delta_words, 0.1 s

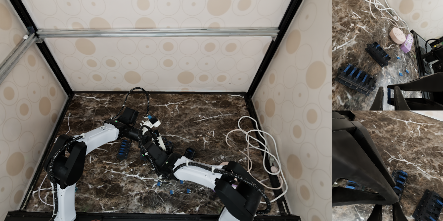R -32 815 412, -8 67 74, 96 -14 23, 16. L -41 803 434, 88 44 -17, 12 -56 -82, 15. Camera 929, -1 79 62, 100 1 0

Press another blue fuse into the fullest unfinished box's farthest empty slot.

R right 0 tipaway 0 close 6 L down 1 tipaway 0 open 1
